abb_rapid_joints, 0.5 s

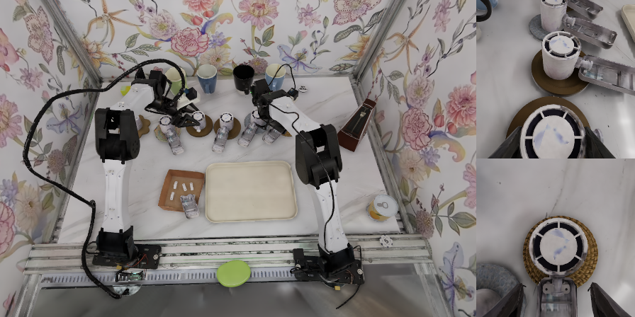R joints 25 136 115 -54 30 59, 506 -165 58, 42 -37 -83, -63 -78 3, 65. L joints -2 144 121 -57 54 74, 506 157 58, 7 -81 -58, -99 -13 6, 53. Camera -137 -41 878, 50 3 -87, 7 -100 0
T_ROB_R: MoveAbsJ [25.3,136.0,115.1,-53.5,30.5,59.1], vmax, fine, tool0;
T_ROB_R: g_MoveTo 64.8;
T_ROB_L: MoveAbsJ [-2.1,144.2,120.5,-57.5,53.9,74.4], vmax, fine, tool0;
T_ROB_L: g_MoveTo 53.5;

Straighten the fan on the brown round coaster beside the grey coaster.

T_ROB_R: MoveAbsJ [31.5,130.3,117.5,-61.2,27.4,59.5], vmax, fine, tool0;
T_ROB_R: g_MoveTo 65.4;
T_ROB_L: g_MoveTo 43.4;
